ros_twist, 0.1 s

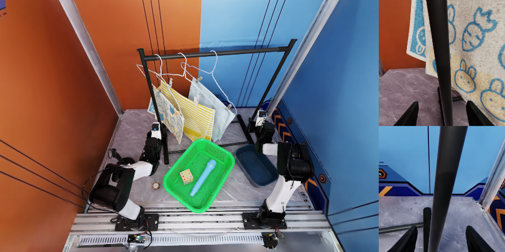R 525 -362 156, 99 -8 -14, -7 -100 6, 59. L 428 223 181, 100 1 -10, 0 -100 -6, 60. Camera -129 54 877, 64 -1 -77, -1 -100 0

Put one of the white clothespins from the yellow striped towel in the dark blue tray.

right_twist: {linear: {x: 0.015, y: 0.001, z: 0.020}, angular: {x: 0.03, y: -0.06, z: -0.01}}
right_gripper: {position: 0.060}
left_twist: {linear: {x: -0.063, y: -0.007, z: 0.109}, angular: {x: 0.04, y: -0.01, z: -0.28}}
left_gripper: {position: 0.060}
